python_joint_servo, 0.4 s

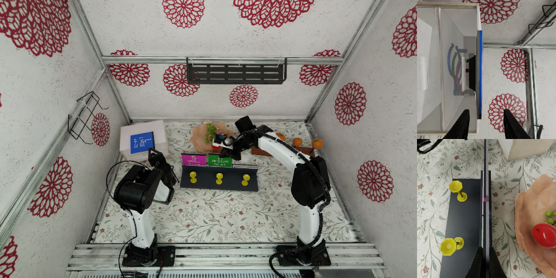R joints 27 119 102 -50 -36 -50, 389 7 152, 4 67 -74, 100 -6 0, 6. L joints -13 110 27 84 -46 -89, 406 338 145, 83 56 2, -3 1 100, 39. Camera -115 75 894, 63 -1 -78, 0 -100 0
right.servo_j([0.466, 2.081, 1.787, -0.865, -0.633, -0.877])
right.gripper.move(0.006)
left.servo_j([-0.225, 1.918, 0.474, 1.474, -0.808, -1.556])
left.gripper.move(0.039)

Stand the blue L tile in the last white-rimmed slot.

right.gripper.move(0.000)
left.servo_j([-0.211, 1.949, 0.467, 1.488, -0.793, -1.552])
left.gripper.move(0.038)
